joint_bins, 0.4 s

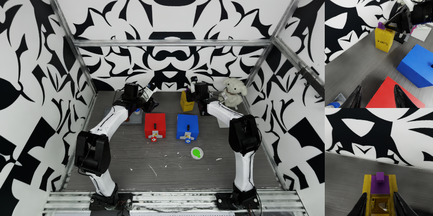R joints 19 123 97 -5 6 4, 593 -121 166, 85 18 -50, 21 -98 1, 38. L joints -13 100 81 -17 29 20, 460 107 221, 55 -65 -53, -76 -65 0, 46. Camera -128 72 892, 63 -1 -78, -1 -100 1

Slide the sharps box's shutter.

128 128 128 127 128 128 108 128 128 128 128 128 128 131
